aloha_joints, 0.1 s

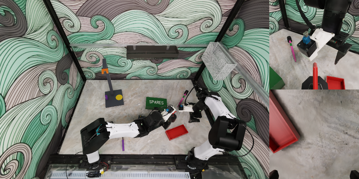R joints -12 93 71 -69 -10 -94, 278 -337 111, 4 17 -99, 99 -16 1, 93. L joints -66 102 62 26 -7 -3, 227 -180 212, 49 -84 -23, -86 -51 1, 5. Camera -123 49 879, 64 1 -77, 0 -100 0
[-1.159, 1.778, 1.084, 0.451, -0.128, -0.046, 0.05, -0.216, 1.621, 1.243, -1.211, -0.170, -1.636, 1.00]

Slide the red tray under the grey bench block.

[-1.115, 1.716, 1.000, 0.390, -0.238, -0.084, 0.00, -0.179, 1.537, 1.150, -1.223, -0.148, -1.769, 1.00]
